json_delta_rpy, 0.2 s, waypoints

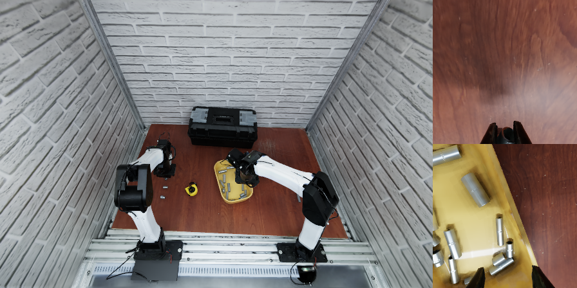R 293 -84 107, 23 -12 -97, -11 -99 9, 42. L 343 330 44, 6 8 -99, -1 -100 -9, 17. Camera -113 66 891, 63 0 -78, 1 -100 1

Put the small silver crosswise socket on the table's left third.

{"right": {"position": {"x": 2.8, "y": 1.7, "z": 0.3}, "rotation": {"roll": -0.1, "pitch": -0.6, "yaw": 0.1}}, "left": {"position": {"x": 18.3, "y": 3.9, "z": -11.2}, "rotation": {"roll": 0.0, "pitch": -5.4, "yaw": 0.0}, "grip": 0.04}}
